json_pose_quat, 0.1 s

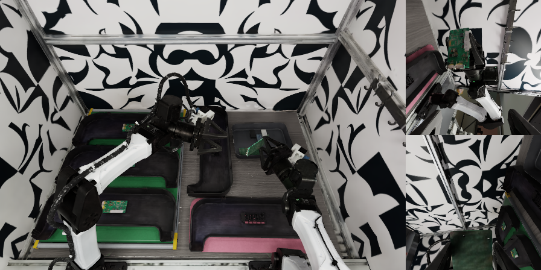R 349 -261 269, 93 37 -8, -11 8 -99, 47. L 320 -105 325, -21 -96 -17, -5 -16 99, 72. Camera -104 -43 911, 61 -1 -79, -1 -100 1
{"right": {"position": [0.349, -0.261, 0.269], "rotation": [0.585, -0.581, 0.447, -0.347], "gripper": 0.047}, "left": {"position": [0.320, -0.105, 0.325], "rotation": [0.643, 0.758, -0.087, -0.062], "gripper": 0.072}}

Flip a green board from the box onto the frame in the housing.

{"right": {"position": [0.334, -0.251, 0.307], "rotation": [0.632, -0.552, 0.391, -0.378], "gripper": 0.036}, "left": {"position": [0.319, -0.126, 0.328], "rotation": [0.648, 0.749, -0.118, -0.072]}}
